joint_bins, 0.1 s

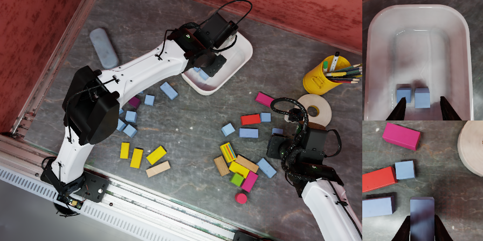R joints 11 89 43 -15 -1 1, 336 -239 52, 47 9 -88, 19 -98 0, 28. L joints -29 131 111 -41 -2 -4, 494 36 94, 44 -21 -87, -43 -90 0, 42. Camera 125 13 786, 21 7 -97, 35 -94 1

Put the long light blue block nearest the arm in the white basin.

131 133 137 126 127 127 46 128 124 123 129 128 129 137
